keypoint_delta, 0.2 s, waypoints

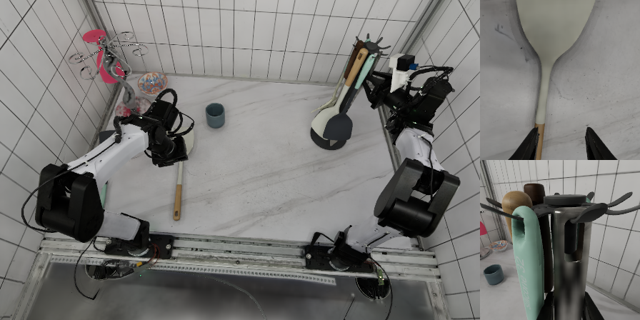R 379 544 612, -55 1 84, 84 0 55, 22. L -179 767 457, 19 96 20, 95 -23 20, 44. Camera 867, 2 86 51, 100 -3 0

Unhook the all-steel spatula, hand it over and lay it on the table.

R490499493540503528506500500 L502498499511494504504501502
